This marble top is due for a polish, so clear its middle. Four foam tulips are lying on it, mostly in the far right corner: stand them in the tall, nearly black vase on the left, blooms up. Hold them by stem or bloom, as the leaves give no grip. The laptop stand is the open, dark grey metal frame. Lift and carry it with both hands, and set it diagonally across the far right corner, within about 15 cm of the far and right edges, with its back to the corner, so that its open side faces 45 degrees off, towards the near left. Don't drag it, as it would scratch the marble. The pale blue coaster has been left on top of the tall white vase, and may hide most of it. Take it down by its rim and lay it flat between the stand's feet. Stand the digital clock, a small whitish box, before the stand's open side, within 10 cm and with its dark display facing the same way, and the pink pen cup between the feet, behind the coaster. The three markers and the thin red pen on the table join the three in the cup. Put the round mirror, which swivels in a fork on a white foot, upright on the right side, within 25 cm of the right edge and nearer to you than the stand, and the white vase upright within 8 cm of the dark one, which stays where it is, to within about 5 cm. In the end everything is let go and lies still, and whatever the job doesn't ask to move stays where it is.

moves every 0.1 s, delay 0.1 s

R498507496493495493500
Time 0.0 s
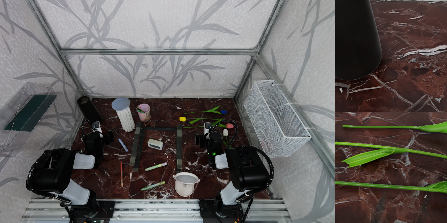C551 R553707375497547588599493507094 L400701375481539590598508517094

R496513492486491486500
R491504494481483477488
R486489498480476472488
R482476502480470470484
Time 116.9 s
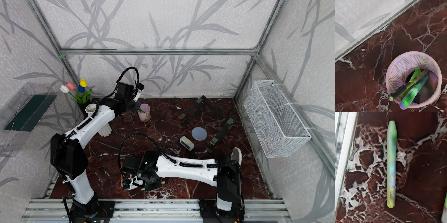C551 R484691299499599511472489595045 L453664403516571569580532449012

L518459549524479451490
L516471546523481454490
L511490532516488469490
L506501520512494483490
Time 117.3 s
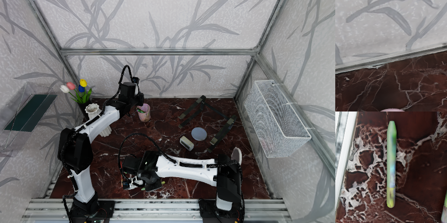C551 R484691299499599511472489595045 L458664415523553582596501472012

L503488511511497491490
L502472509512498493490
L502460510513498493490
L502460509513499494490
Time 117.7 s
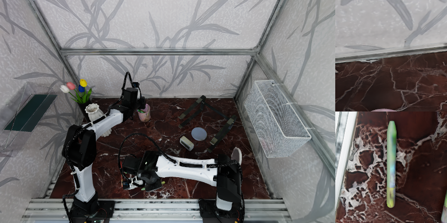C551 R484691299499599511472489595045 L458675418523551582597492477012

L502462508512499495490
L502463507511499495490
L501466506510499496490
L500469504509499496490
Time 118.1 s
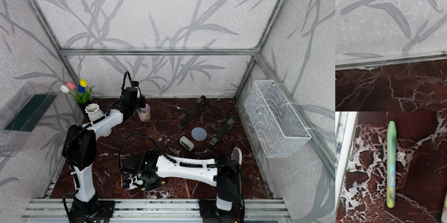C551 R484691299499599511472489595045 L459673419524548584597491477012

L500473503507499497490
L500477501505500498490
L499481500504500499490
L499486499
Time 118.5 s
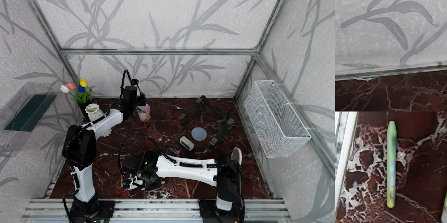C551 R484691299499599511472489595045 L459669420525543587597490477012

L499492499
L499498499
L499502500
L499504499
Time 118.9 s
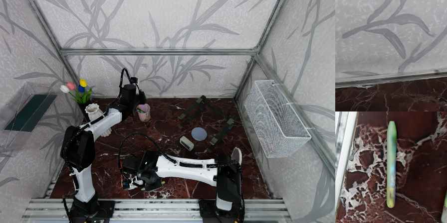C551 R484691299499599511472489595045 L459665420526540588597489477012

L499504499
L500504499
L500503499
L500503499
L500503499
L500503499
L500503499
L500503499
L500503499
R496509500499501497500 L501506501500500500490
R491519499498501495500 L502508503502500499490
R480538499497502491500 L503518503
R470555499496502488500 L505529504
R467557500497502491500 L506540503
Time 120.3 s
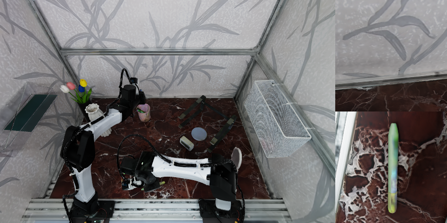C551 R482696299505599509472493596045 L459666420525539588597489477012

R469551499498501495500 L507545504
R476538498 L507550505
R478532498 L508554504
R486528498 L508553502
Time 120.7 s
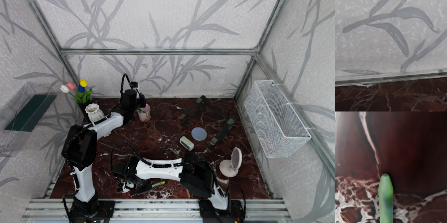C551 R475712300511599507473496596045 L459673420525538589597489478012

R492526498 L508549501498500500490
R498524497500500498500 L508543500
R502525496500499496500 L508540499497500500490
R504525496499500495500 L507535499497501500514
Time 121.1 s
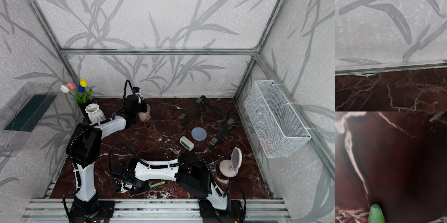C551 R472715300508599508473495596045 L460681420524538589597490478012

R504525496499500495500 L506531499496501500509
R505522496499500495500 L505529499496501500513
R505519496499500496500 L505529498496501501500
R505516496499500496500 L505530498495500501500
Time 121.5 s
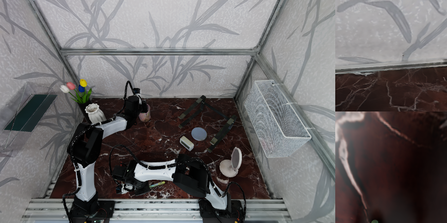C551 R472719300509599507473495596045 L460683420524538589597490478025

R505515496499500496500 L504531498495500501500
R505513496499500496481 L501526491493500501500
R505513496499500495481 L498513484493500501500
R505513496499500495464 L492499468488498500500
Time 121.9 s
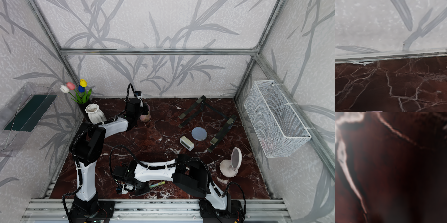C551 R472720300509599507473495596031 L461689419524542588597490478026

R505511497500500496474 L488490451483497500500
R504507498500500496490 L481485429471495499506
R505507500500500496491 L475489415462493499506
R507501499500500495491 L470500404453492500507
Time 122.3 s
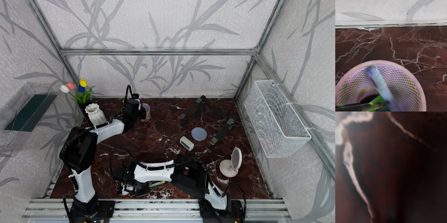C551 R472721299510599506473497596010 L457687406522557580598487483030

R510494499500500494491 L468512396447492501500
R509478498500500495491 L469513393445493501507
R506462499499500497491 L468507390444493501505
R506445509499505507491 L468501389445493501506
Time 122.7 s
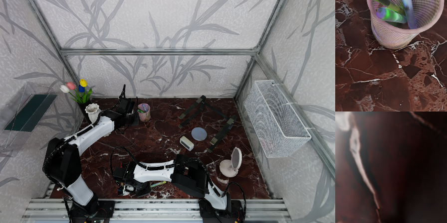C551 R474720299513599506473498596010 L451686385518582555598483494038

R511432518499509516491 L466496390445492501500
R521422528499513523491 L465495391446492501500
R526419538500516527491 L466493392446492501500
R522425544501516529491 L468496401451492501500
